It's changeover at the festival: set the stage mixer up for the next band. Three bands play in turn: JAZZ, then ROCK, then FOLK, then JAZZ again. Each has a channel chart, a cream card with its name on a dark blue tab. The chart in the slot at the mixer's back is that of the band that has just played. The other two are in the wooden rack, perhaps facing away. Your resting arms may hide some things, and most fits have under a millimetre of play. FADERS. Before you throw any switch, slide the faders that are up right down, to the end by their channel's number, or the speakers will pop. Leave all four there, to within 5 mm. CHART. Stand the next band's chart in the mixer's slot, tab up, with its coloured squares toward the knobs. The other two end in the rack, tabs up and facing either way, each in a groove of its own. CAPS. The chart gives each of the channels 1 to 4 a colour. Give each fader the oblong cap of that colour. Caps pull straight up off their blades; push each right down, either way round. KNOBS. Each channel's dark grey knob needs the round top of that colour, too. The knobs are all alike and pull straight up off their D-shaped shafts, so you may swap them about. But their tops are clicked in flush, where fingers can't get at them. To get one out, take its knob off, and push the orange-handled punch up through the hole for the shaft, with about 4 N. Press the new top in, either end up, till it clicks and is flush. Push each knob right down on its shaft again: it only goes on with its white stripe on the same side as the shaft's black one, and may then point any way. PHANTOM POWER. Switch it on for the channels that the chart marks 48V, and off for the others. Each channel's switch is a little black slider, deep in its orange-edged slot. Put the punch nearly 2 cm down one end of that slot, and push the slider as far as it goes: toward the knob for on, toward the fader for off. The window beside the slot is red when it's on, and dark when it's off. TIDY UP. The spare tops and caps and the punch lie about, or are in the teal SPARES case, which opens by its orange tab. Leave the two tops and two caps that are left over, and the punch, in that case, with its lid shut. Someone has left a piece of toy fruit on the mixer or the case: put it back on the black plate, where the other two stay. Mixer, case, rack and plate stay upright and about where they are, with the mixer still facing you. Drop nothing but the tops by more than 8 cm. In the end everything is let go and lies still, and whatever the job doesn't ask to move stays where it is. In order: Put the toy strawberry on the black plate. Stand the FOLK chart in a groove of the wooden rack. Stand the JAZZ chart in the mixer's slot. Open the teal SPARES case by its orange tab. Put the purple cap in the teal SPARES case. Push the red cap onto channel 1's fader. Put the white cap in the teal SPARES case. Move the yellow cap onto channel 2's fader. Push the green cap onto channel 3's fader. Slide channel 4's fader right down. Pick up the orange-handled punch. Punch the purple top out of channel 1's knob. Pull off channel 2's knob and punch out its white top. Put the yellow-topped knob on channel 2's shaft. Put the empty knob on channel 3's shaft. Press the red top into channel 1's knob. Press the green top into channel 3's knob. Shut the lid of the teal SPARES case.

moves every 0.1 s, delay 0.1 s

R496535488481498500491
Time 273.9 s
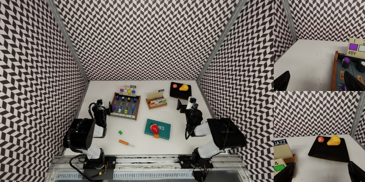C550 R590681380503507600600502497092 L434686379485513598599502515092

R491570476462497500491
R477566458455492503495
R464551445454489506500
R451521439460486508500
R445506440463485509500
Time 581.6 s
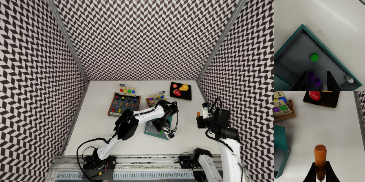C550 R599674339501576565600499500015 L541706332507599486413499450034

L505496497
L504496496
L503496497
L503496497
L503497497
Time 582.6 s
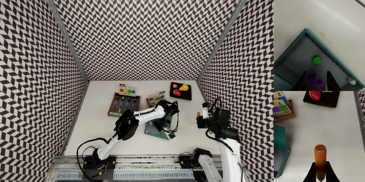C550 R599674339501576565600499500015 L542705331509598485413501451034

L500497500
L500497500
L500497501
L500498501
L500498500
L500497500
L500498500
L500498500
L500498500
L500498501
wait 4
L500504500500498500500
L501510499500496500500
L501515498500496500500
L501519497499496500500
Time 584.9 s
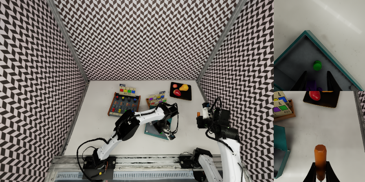C550 R599674339501576565600499500015 L543710330511598486415502447034

L500515498
L500515498
L499514497
L499511498
L498511498
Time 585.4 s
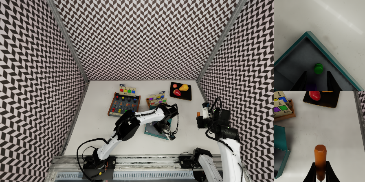C550 R599674339501576565600499500015 L544712330512598487415503447034

L498511498
L497511498
L498509498
L498509498
L499507499
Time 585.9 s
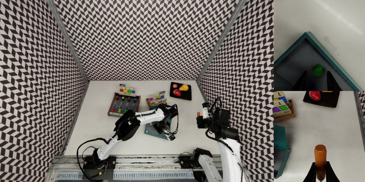C550 R599674339501576565600499500015 L543713330512598487416503446034

L499507499
L499506500
L498506500
L499504500
L499502500
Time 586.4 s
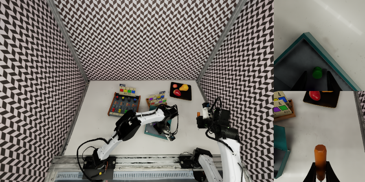C550 R599674339501576565600499500015 L543714330511598486416501446034

hold
hold
hold
L500500501500500500466
L500500500500500500466
L500500500500500500485
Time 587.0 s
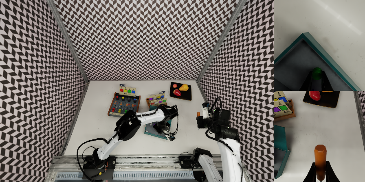C550 R599674339501576565600499500015 L543714330510598486416501446016

L500500500500500500485
L500500501500500500485
L500495500
L500490500
L499479502
L498468503500499500490
L491462512500494499490
L481462520500489500490
L466464534500480500490
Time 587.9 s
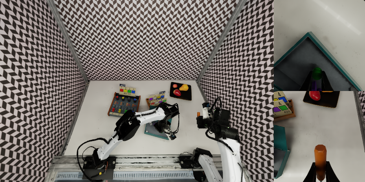C550 R599674339501576565600499500015 L543710330509598486417500445016

L458460548502473498490
L451459556503468497490
L448462557502467497490
L448467555502466498490
L448470554502466498490
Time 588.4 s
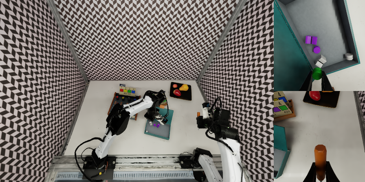C550 R599674339501576565600499500015 L523700353515598491446500416016

L447471553502466499490
L447470554502466498490
L448469557503465498490
L449470559504465498490
L450478557503465498490
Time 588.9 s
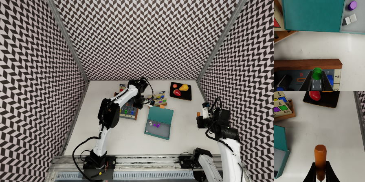C550 R599674339501576565600499500015 L502693377519598500489503401016

L449490554500466500490
L454503546498469500490
L459508541498473501490
L471512527498480501490
L482513519499486501490
